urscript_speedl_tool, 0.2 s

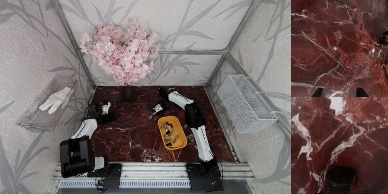R 132 857 549, -20 98 3, -51 -13 85, 43. L -207 756 440, 54 65 54, 80 -59 -9, 33. Camera 880, 1 77 63, 100 -1 0

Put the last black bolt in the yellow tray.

speedl(in_tool([-0.002, -0.001, 0.000, 0.00, 0.00, 0.00]), a=5) # right
rq_move(133) # right
speedl(in_tool([0.000, 0.000, 0.000, 0.00, 0.00, 0.00]), a=5) # left
rq_move(160) # left
